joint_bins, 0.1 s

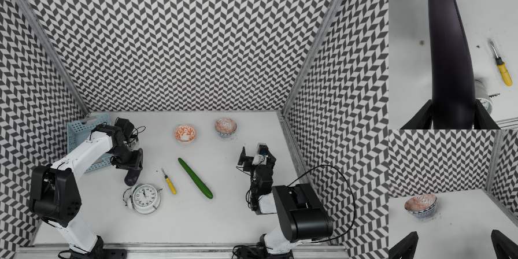R joints 4 89 15 69 12 3, 380 -313 142, 98 -14 -11, -14 -99 -2, 95. L joints -13 101 81 -67 8 -8, 320 202 111, 1 -15 -99, -10 -98 15, 46. Camera -110 -52 895, 63 0 -78, -1 -100 -1

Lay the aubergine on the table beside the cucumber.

128 128 128 128 128 128 255 112 126 123 129 131 133 2
